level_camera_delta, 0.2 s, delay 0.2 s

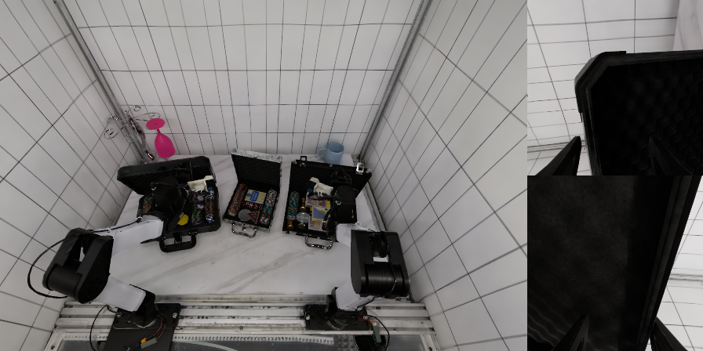R 275 670 579, 21 5 98, -4 -100 6, 54. L -290 646 594, 3 10 99, -5 99 -9, 63. Camera 881, -1 76 66, 100 1 0

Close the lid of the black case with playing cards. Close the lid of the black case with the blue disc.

R497500503464499512523 L496502496459497489515
